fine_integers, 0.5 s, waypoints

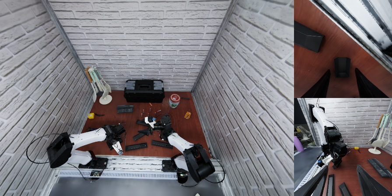R 200 -39 237, -3 100 -2, 100 3 -2, 69. L 128 156 34, -5 -1 -100, -64 77 2, 59. Camera -112 -102 932, 63 2 -77, 3 -100 -1
20033,-3921,23675,-12175,-12200,-11627,6866,12751,15550,3365,10498,-29101,-67,5945

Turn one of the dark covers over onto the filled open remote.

20667,-3445,24212,-12237,-12041,-12033,7020,12287,15017,3626,10443,-28875,418,5984
